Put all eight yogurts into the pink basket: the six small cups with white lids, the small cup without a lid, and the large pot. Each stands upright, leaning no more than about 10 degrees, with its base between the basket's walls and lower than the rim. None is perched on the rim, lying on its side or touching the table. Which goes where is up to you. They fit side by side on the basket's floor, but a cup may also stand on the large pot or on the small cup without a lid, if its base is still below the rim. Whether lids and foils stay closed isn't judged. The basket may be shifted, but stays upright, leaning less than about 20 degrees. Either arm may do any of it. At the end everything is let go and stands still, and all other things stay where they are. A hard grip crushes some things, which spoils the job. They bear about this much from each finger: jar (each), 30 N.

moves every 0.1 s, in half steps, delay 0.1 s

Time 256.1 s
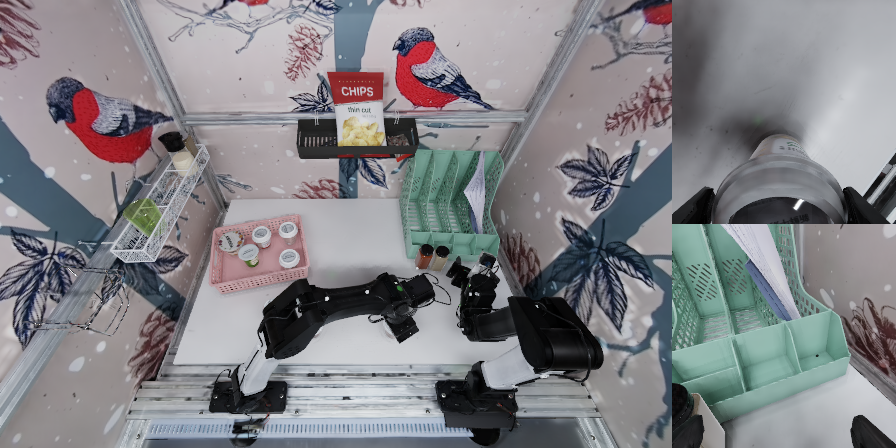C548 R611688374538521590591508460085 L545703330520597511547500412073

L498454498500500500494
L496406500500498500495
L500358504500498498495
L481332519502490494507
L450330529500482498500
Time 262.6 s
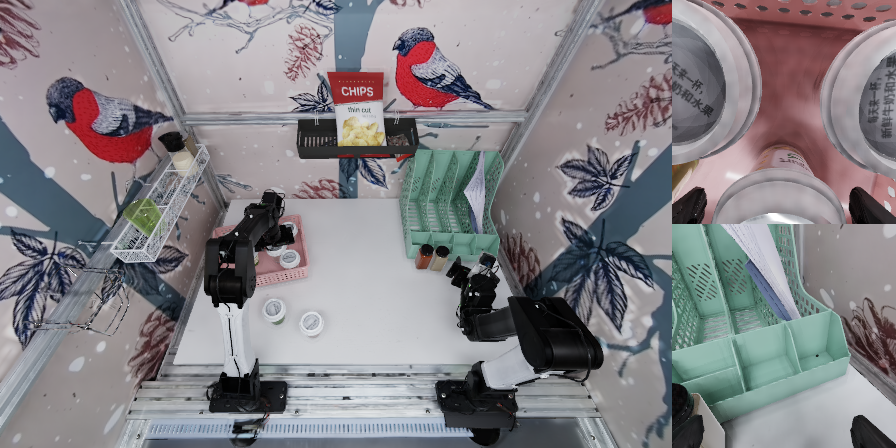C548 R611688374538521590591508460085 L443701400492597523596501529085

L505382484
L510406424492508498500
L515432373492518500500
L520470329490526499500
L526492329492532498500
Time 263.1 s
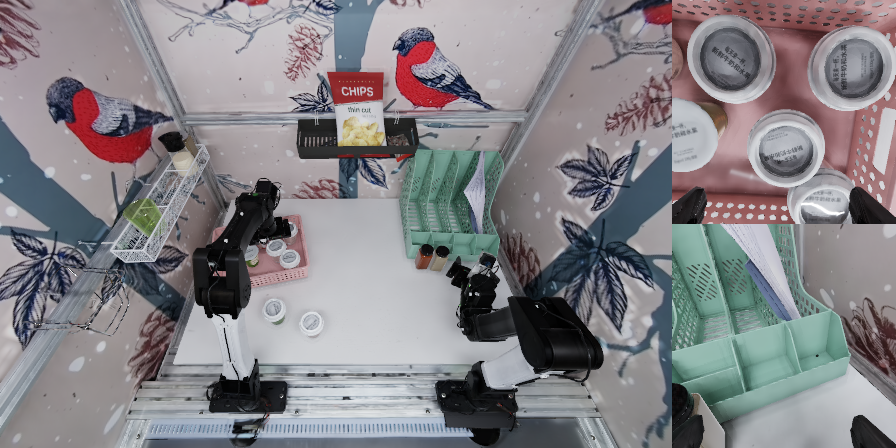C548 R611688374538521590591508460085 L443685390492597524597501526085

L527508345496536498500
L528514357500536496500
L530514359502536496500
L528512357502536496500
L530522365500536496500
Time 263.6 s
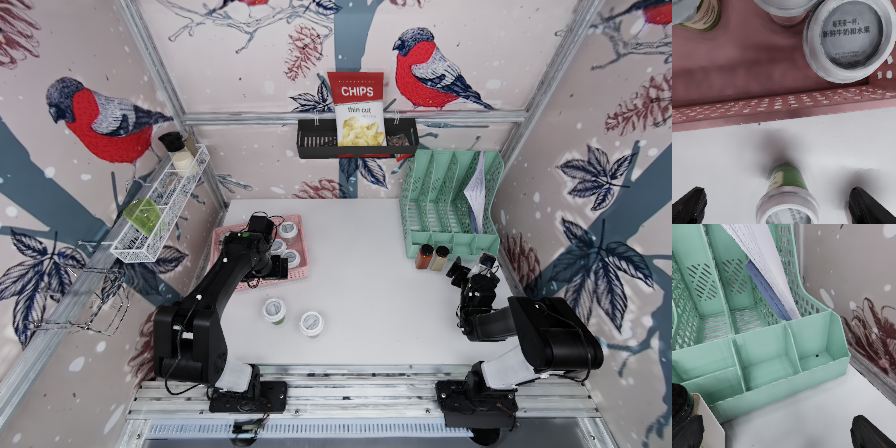C548 R611688374538521590591508460085 L447685356497597523600502506085

L529536371498536496500
L521534415494526498500
L515522455492516498500
L509510488494508498500
L508510494494504498500
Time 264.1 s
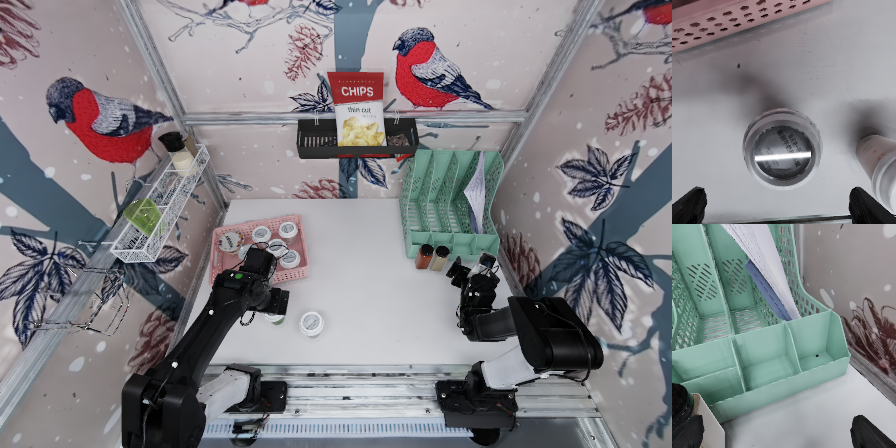C548 R611688374538521590591508460085 L450688337501597526600501491085

L506510494494504498500
L506510494494504498500
L506510494494504498500
L504508496
L504504496
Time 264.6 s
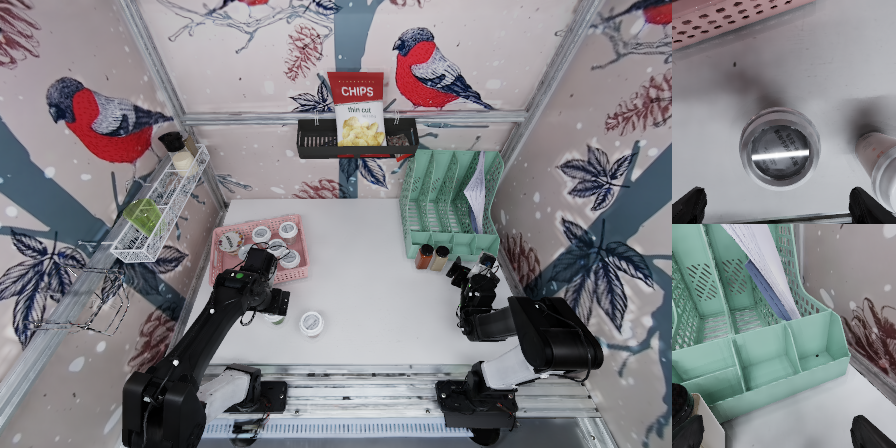C548 R611688374538521590591508460085 L451689337502597524599501489085

hold
hold
hold
hold
L498516508
L497530518
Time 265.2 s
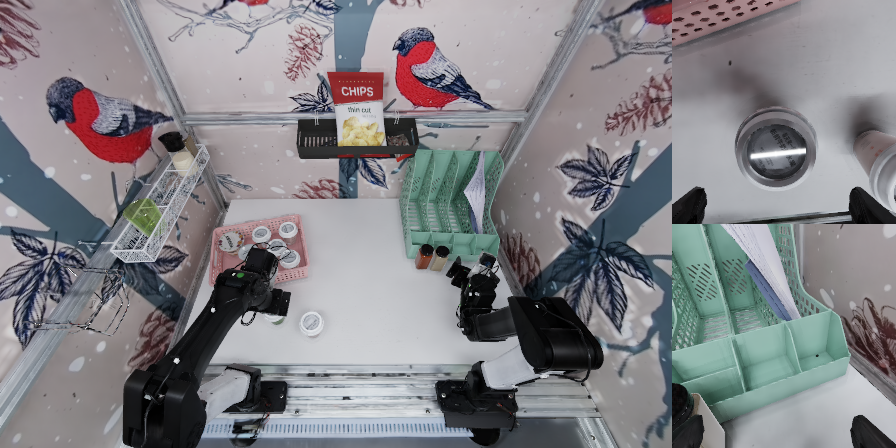C548 R611688374538521590591508460085 L451690337503597523599500489085

L497548520
L501554524
L499548524506498500500
L501538526508498498500
L500526528510498499500
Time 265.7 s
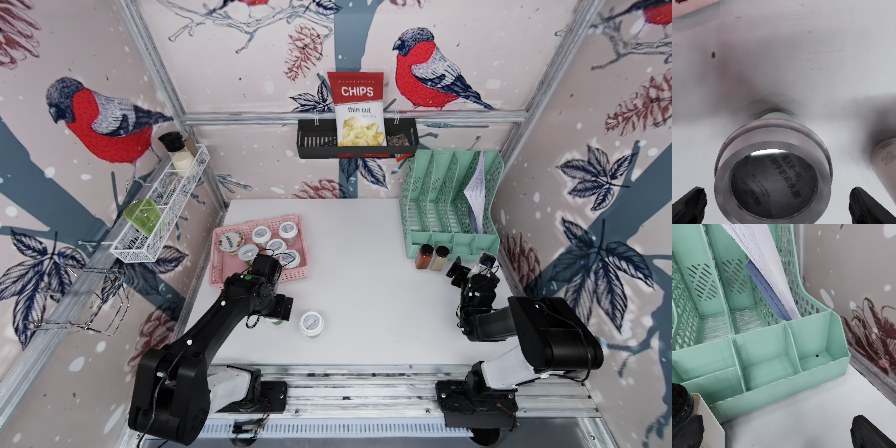C548 R611688374538521590591508460085 L451700337502598519599500487085

L499518524510498499500
L499508520508498498500
L497502516506498500500
L497498514506498500495
L495500510504498500495
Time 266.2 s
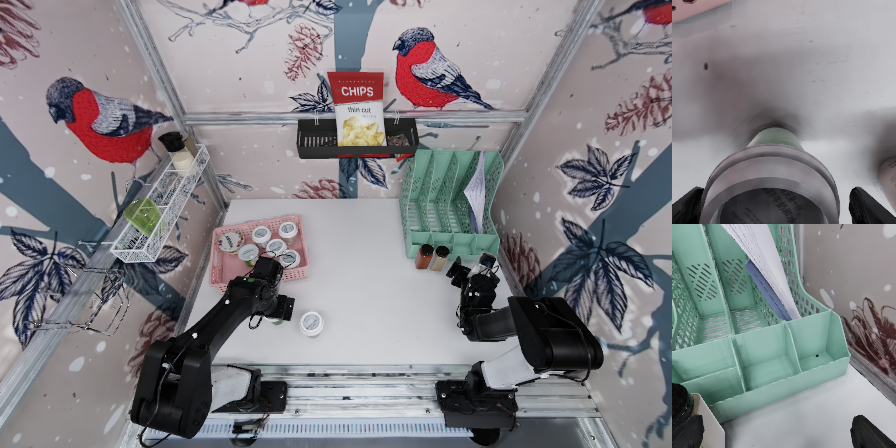C548 R611688374538521590591508460085 L452703339503598521599500487084

L496500508504498500494
L496500508502498500494
L496498506502498500494
L498498504502498500494
L498472504502498500494
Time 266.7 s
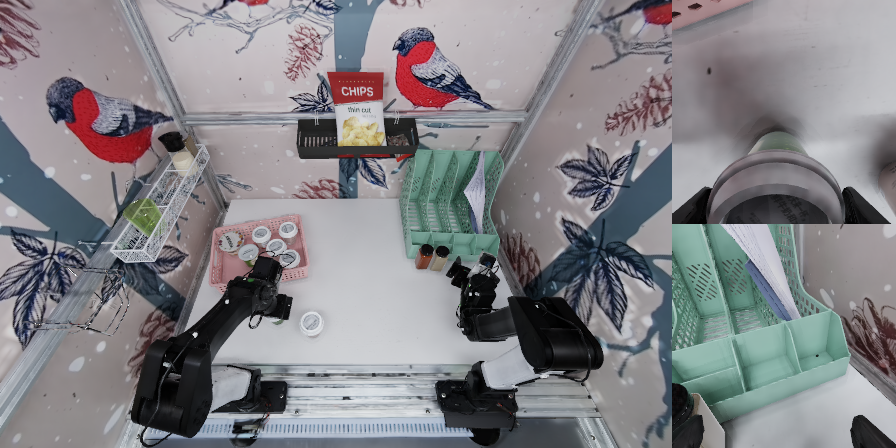C548 R611688374538521590591508460085 L451704340503597522599500488074

L500448502502500500494
L500402504502500500495
L502360508504500498495
L489340513504496500507
L473340509498492500500
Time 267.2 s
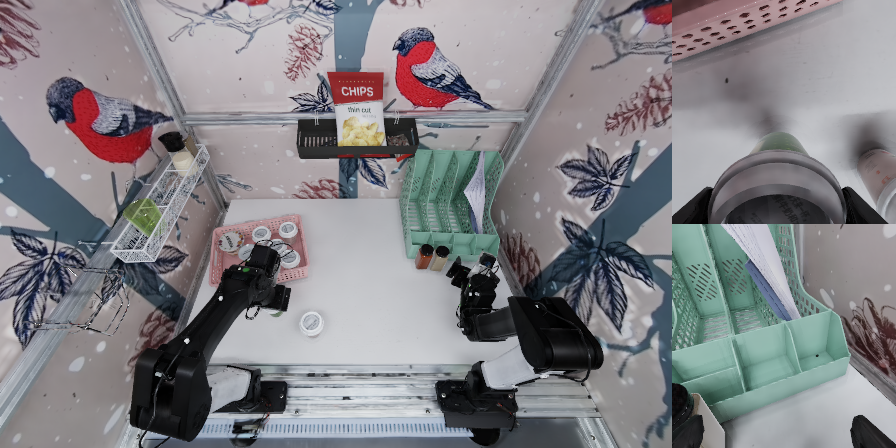C548 R611688374538521590591508460085 L452690343503597525599500488072

L437388522492482502500
L407434543488476501500
L390482560486472501500
L388498574492474500500
L391498588500476498500
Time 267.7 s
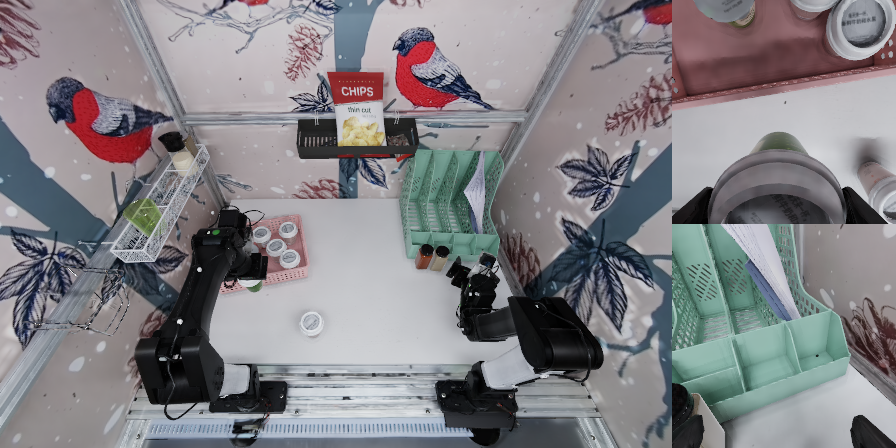C548 R611688374538521590591508460085 L435673353498597522600501507072

L390494598504474498500
L390492608508474500500
L390492608508472500500
L430490574508482500500
L466486538508490500500
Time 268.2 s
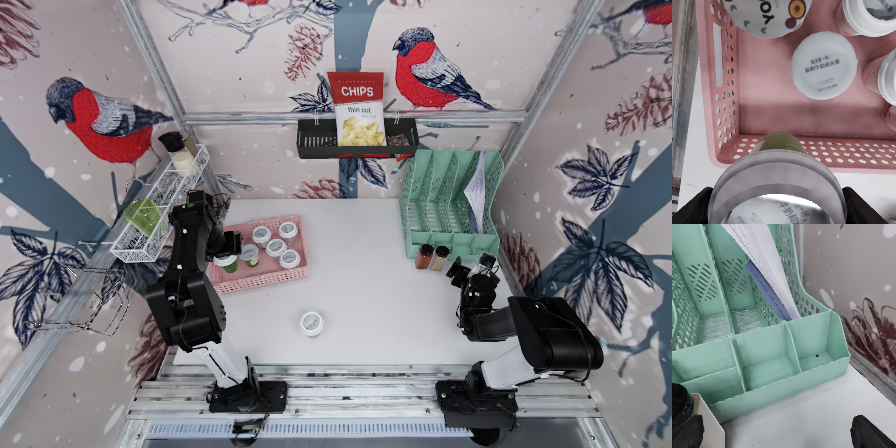C548 R611688374538521590591508460085 L411676372494598520596501526072

L498482508
L506480502
L506480504
L506480504
L506480504
L504482504
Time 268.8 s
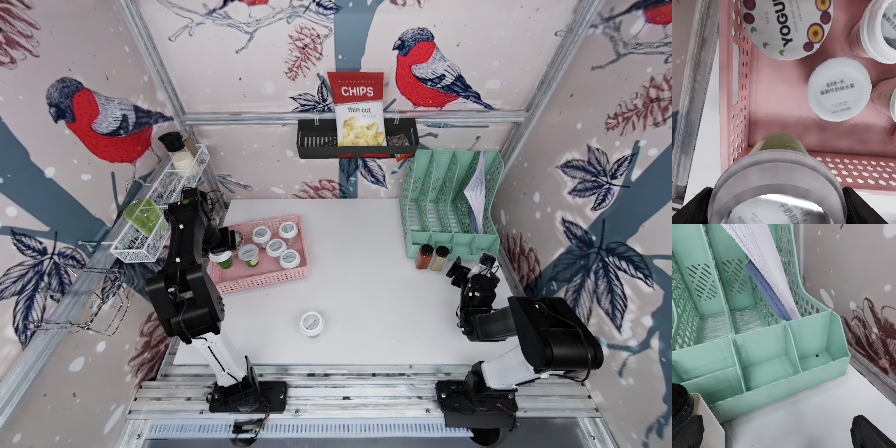C548 R611688374538521590591508460085 L408676374493598520596501529072

L504484502
L504488500
L502490500
L502494500
hold
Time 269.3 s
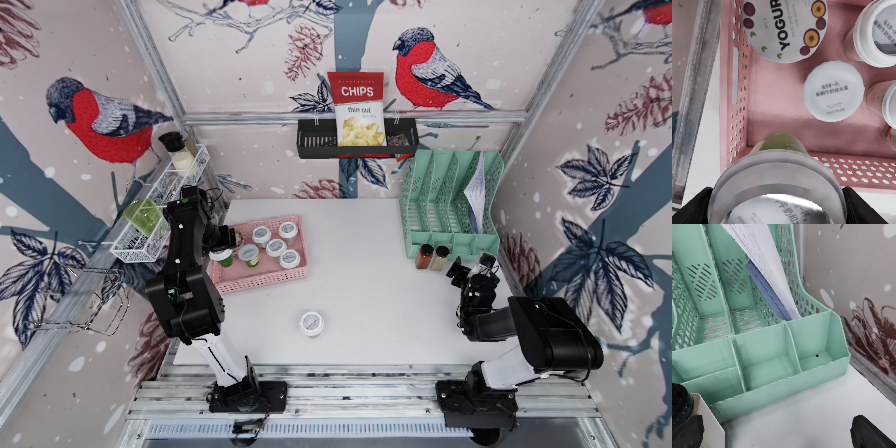C548 R611688374538521590591508460085 L409674375493597522595500530072

hold
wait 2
L500520500
L502540500
L504570498
L506594496
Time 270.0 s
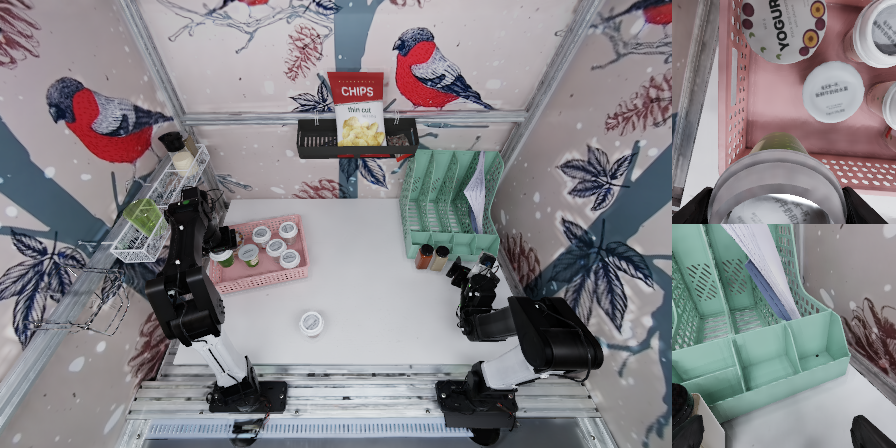C548 R611688374538521590591508460085 L409676374493597522595500530072

L502600502
L497596510
L495582518508498504500
L493576518506498504500
L493570516
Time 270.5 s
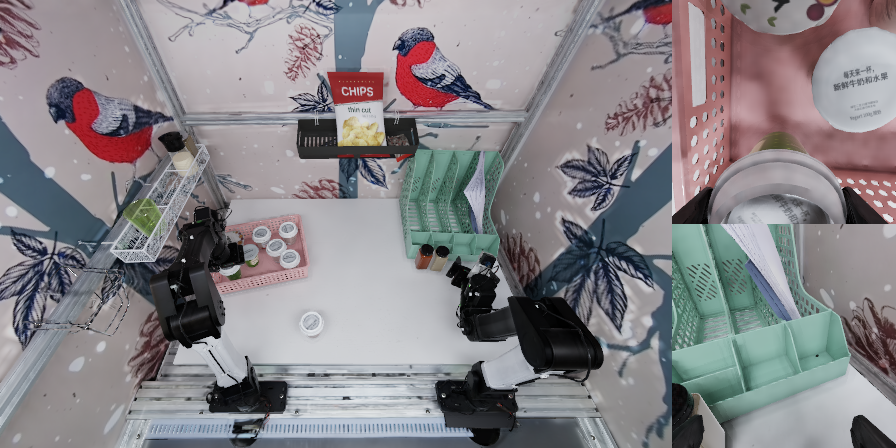C548 R611688374538521590591508460085 L411693372494598521595500530072

L493568512
L494564506
L496560500
L498548498494500500514
L498540496494500500513
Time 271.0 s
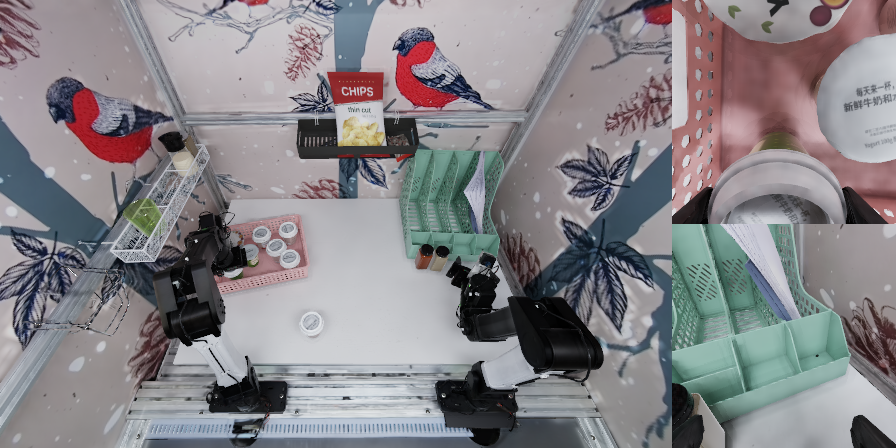C548 R611688374538521590591508460085 L410699375493597525595500530075

L498534494494500500509
L499534488490500497500
L499508488490500497500
L498482492488500497500
L507434484490504497500
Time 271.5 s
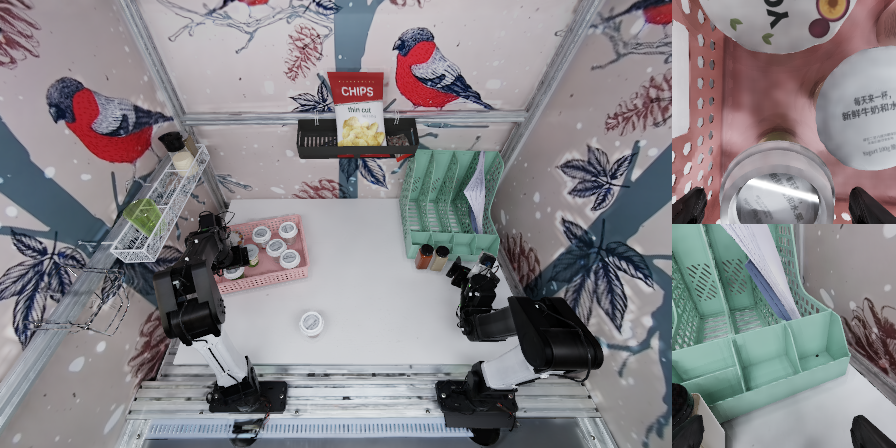C548 R611688374538521590591508460085 L410698376492596526595500530085

L515396475490506499500
L562422433488524499500
L606456402486540499500
L635504377484554499500
L641532374480558497500
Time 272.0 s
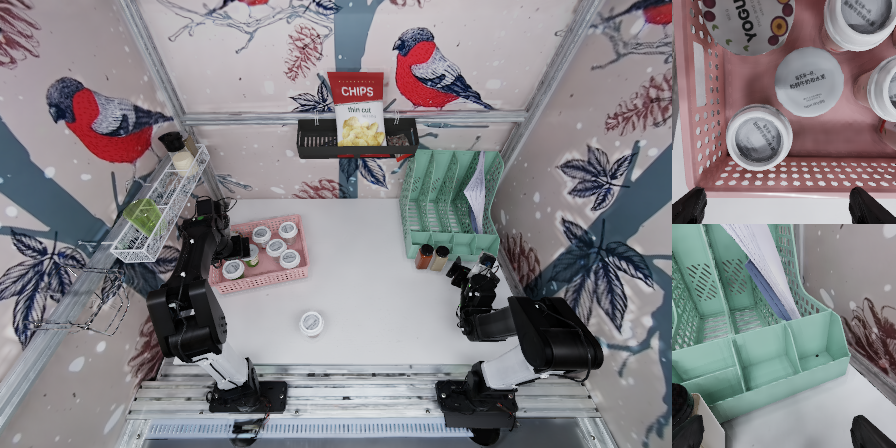C548 R611688374538521590591508460085 L420680370494595530598501519085

L635542381484560499500
L630538389486560499500
L630534391490560501500
L628530393490558501500
L624534391490556503500
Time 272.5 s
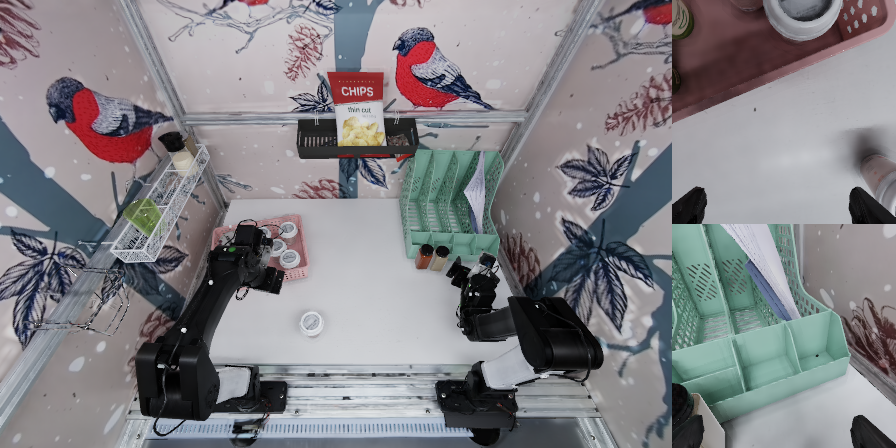C548 R611688374538521590591508460085 L450682349506596527597500477085

L620536391488552503500
L614548402488544505500
L611556416490538507500
L565550452491520510500
L523538483495502510500
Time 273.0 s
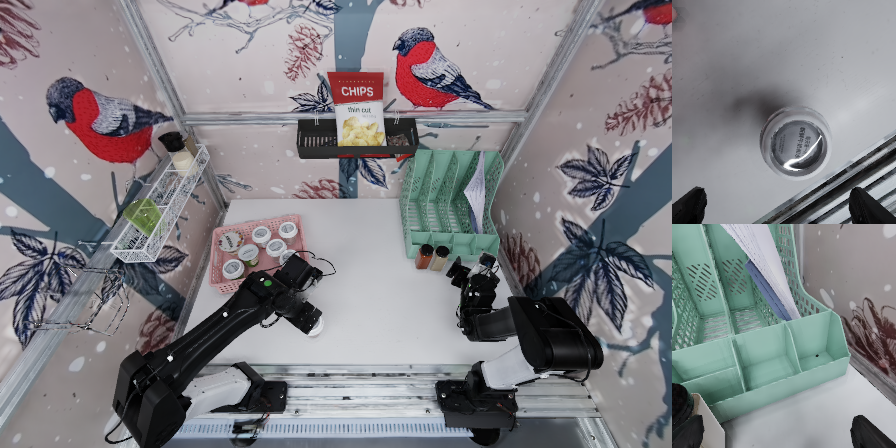C548 R611688374538521590591508460085 L478685328518596520579498438085

L492530508497490510500
L486528505497492510500
L486528501495494510500
L486528499493496510500
L488522501496498508500
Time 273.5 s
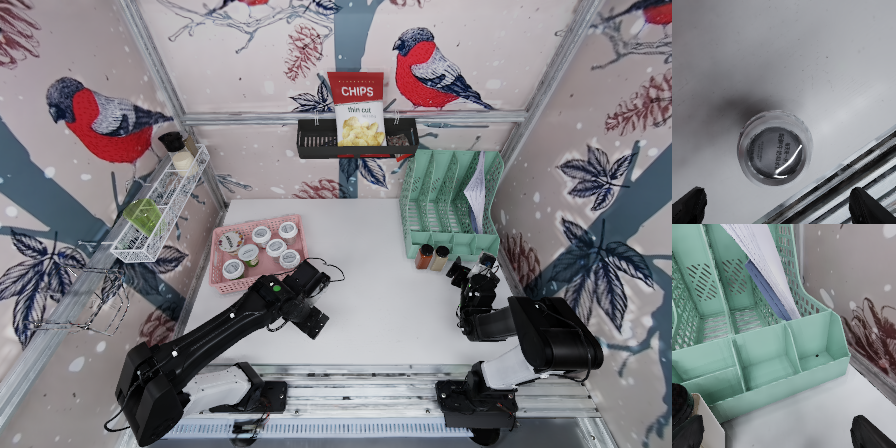C548 R611688374538521590591508460085 L480687327517596520579498439085

L492514502498498506500
L496506502
hold
hold
hold
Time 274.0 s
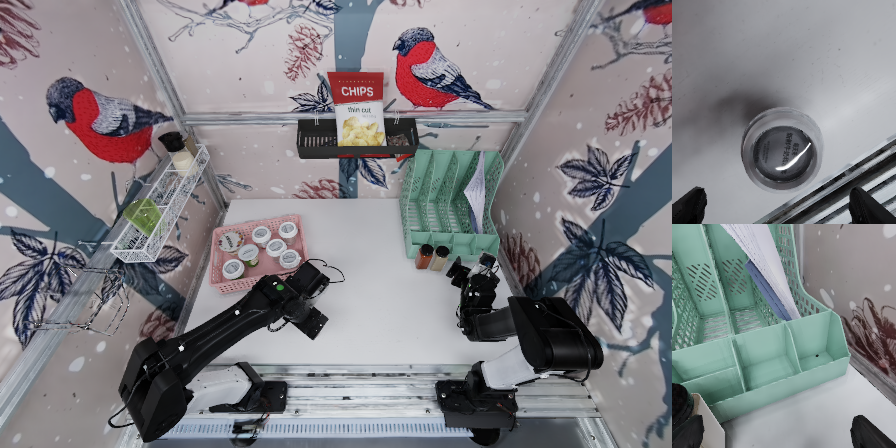C548 R611688374538521590591508460085 L479690328514597519580500440085

hold
L506516504
L511530511
L511548513
L513554515
L511548515
L513540517504500494500
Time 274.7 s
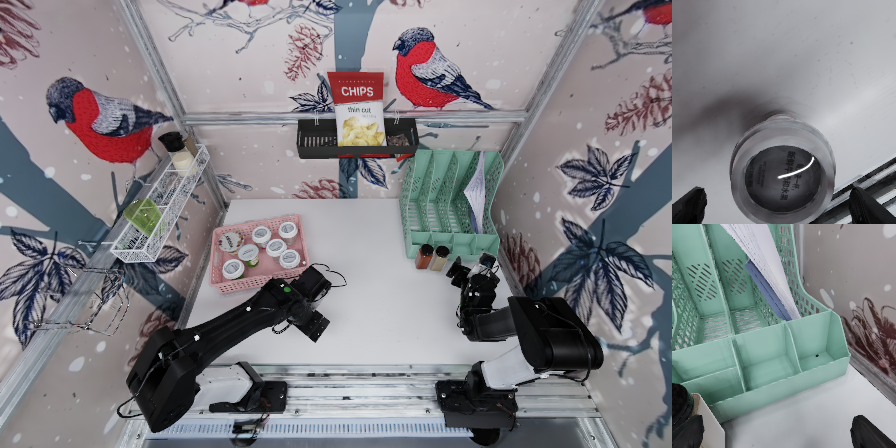C548 R611688374538521590591508460085 L479698328512598516580500440085

L513528517504500494500
L513518515504500494500
L511508511504502496500
L508502506
L504500504502502498495
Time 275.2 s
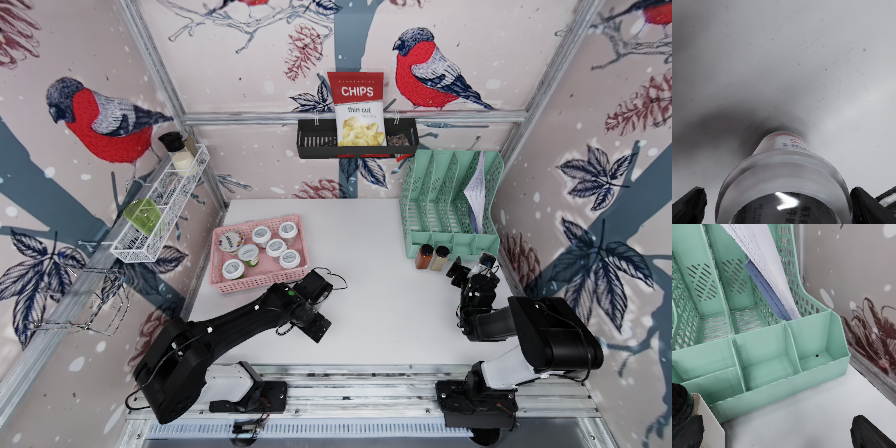C548 R611688374538521590591508460085 L481703330513598518580500440085

L502502500500502498495
L502502500500502498494
L500502498500502500494
L502500500500502500494
L500498498500500500494
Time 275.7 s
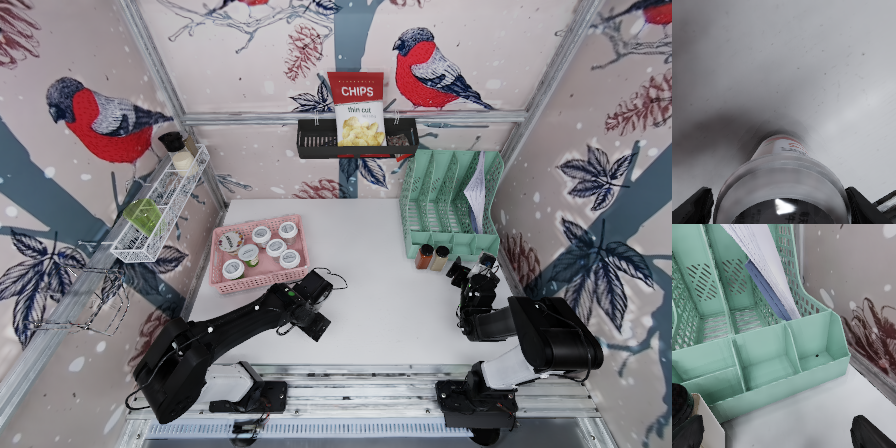C548 R611688374538521590591508460085 L481704330514597519580500440076

L500474498500500500494
L500452500500500500494
L500406502500500498495
L504364508502500496495
L487342523504492496507
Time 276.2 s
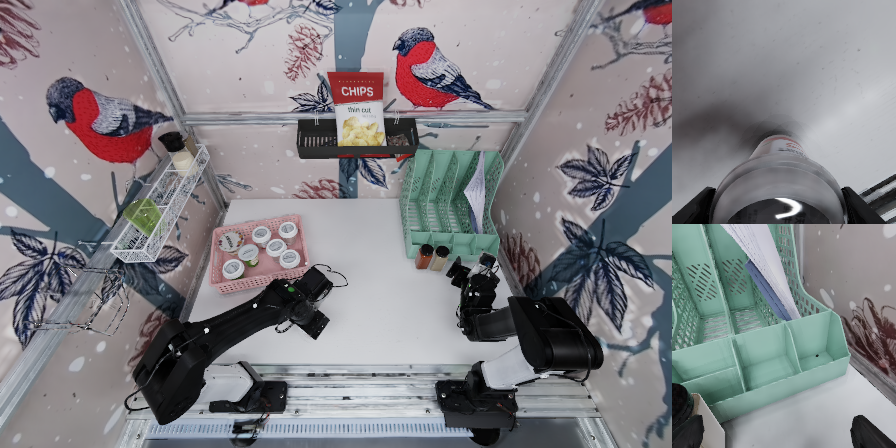C548 R611688374538521590591508460085 L481697331513598517580500440072

L464344530500484498500
L427386548496470504500
L406420561492462504500
L396466576488456505500
L397490586490454503500
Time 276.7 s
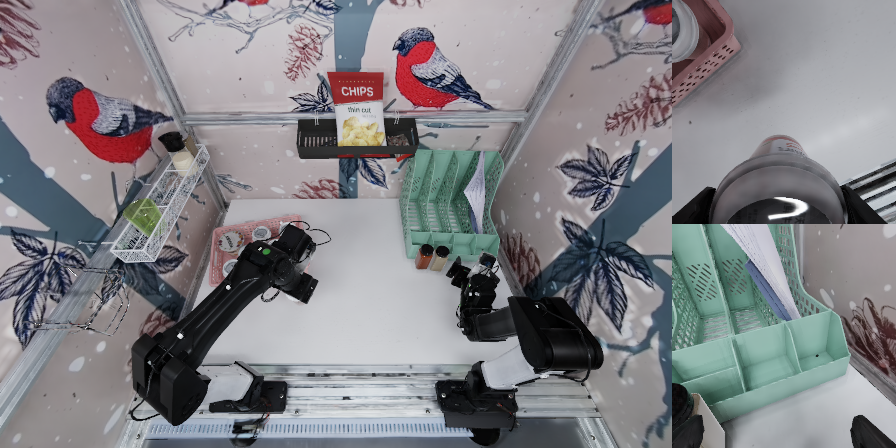C548 R611688374538521590591508460085 L471672344510597524591501458072

L404496597496454500500
L408494605500452498500
L410490613506452496500
L409488619508450496500
L407490621508446498500
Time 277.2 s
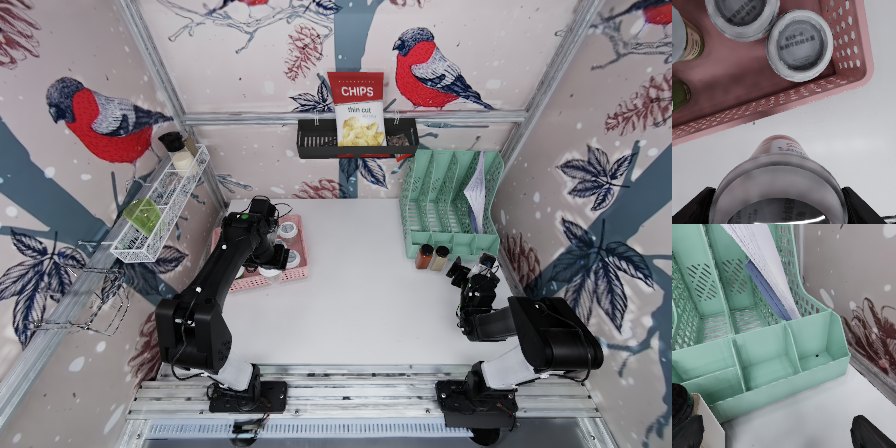C548 R611688374538521590591508460085 L449675364500598519600501492072

L407490621508444498500
L439490583508462498500
L470488538506478500500
L496484506504490500500
L504480502504494500500
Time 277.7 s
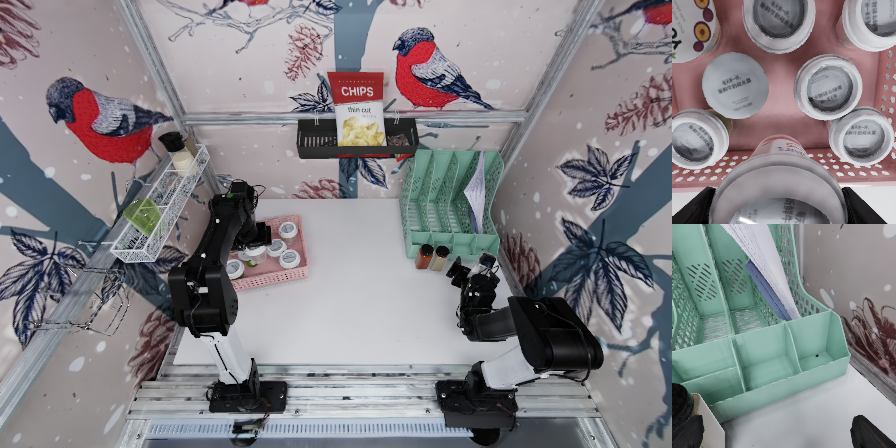C548 R611688374538521590591508460085 L434676381496598521598500518072

L504480504504496500500
L504480506
L504482506
L502488504
L500496500
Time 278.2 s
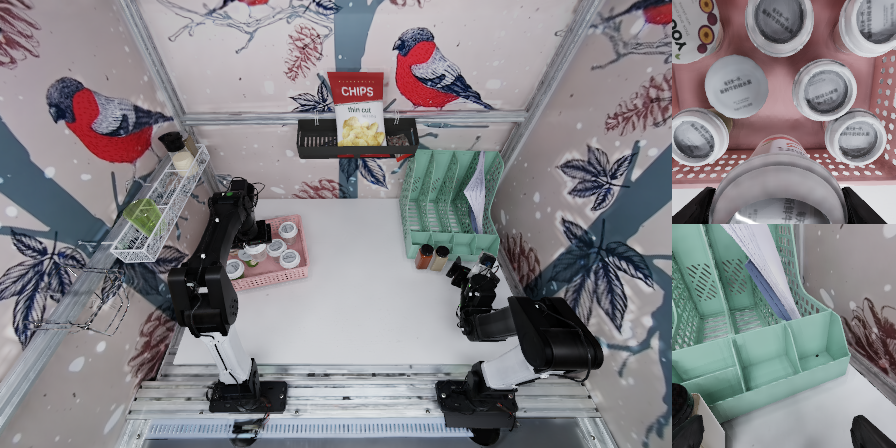C548 R611688374538521590591508460085 L435674381496597522598500520072

hold
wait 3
L498516498
L496536496
L494568492
L493588488
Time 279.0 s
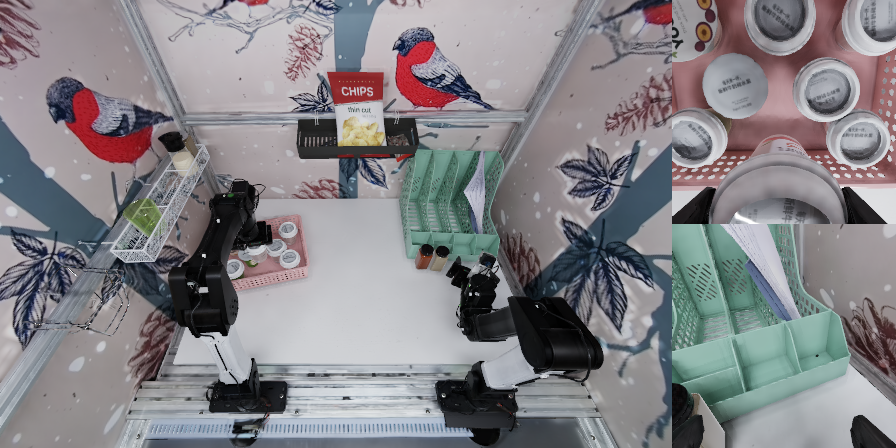C548 R611688374538521590591508460085 L435678380495598520598500520072

L494586496508502500500
L496580506512502501500
L495566516516502501500
L495558520514502501500
L495548518512502501500
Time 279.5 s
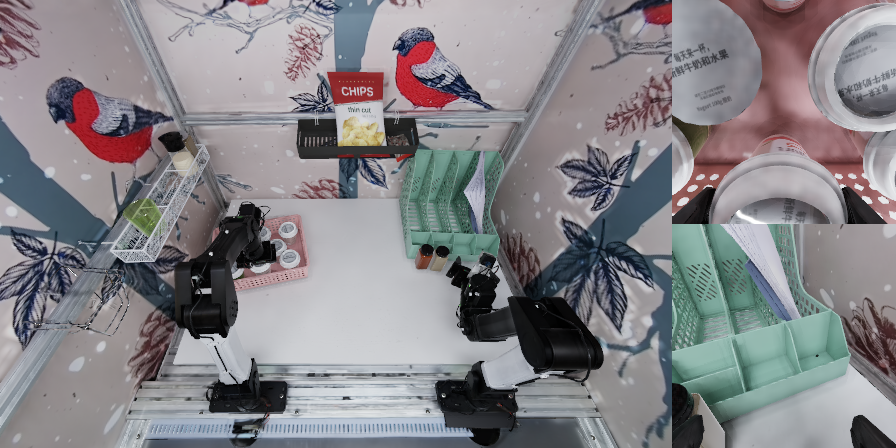C548 R611688374538521590591508460085 L435696377495598517598501520072

L495546516510500501500
L496544508
L496542502
L496534500500502500514
L494528498498500500514
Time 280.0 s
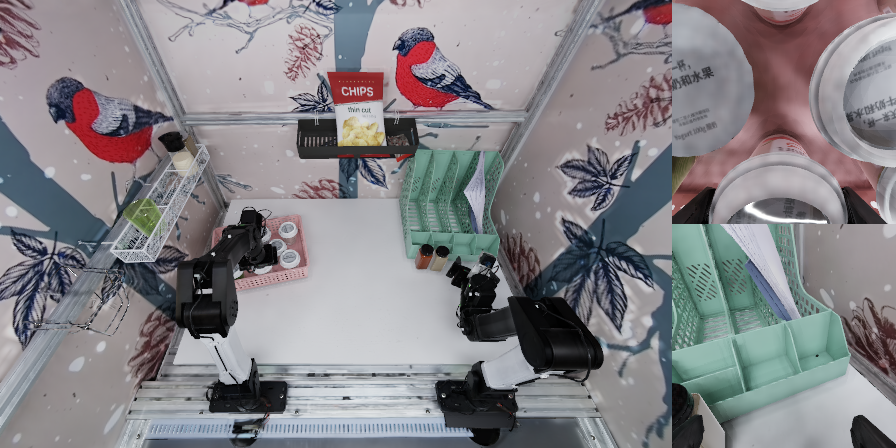C548 R611688374538521590591508460085 L435701379495597524598500520074

L496522496496500500509
L497520490
L496494492494500500500
L496466496494500500500
L497416490504500502500
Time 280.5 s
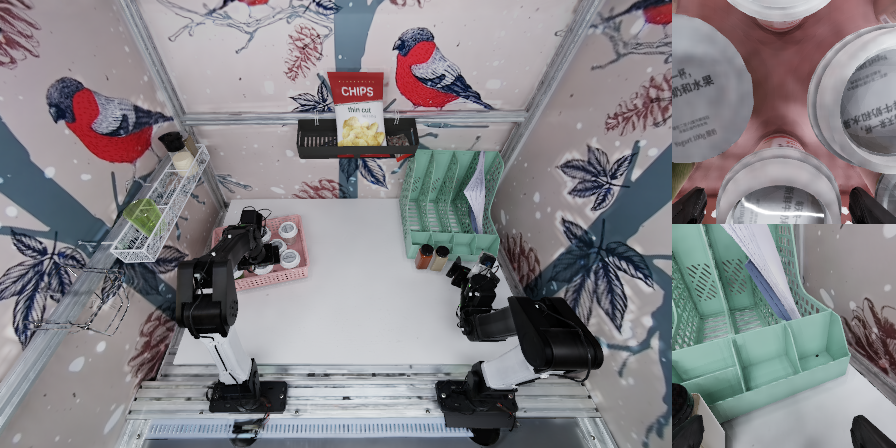C548 R611688374538521590591508460085 L435700380495597525598500520085

L497378480512502503500
L498380456534502508500
L499390446553502511500
L499426442565500516500
L500450458571500516500
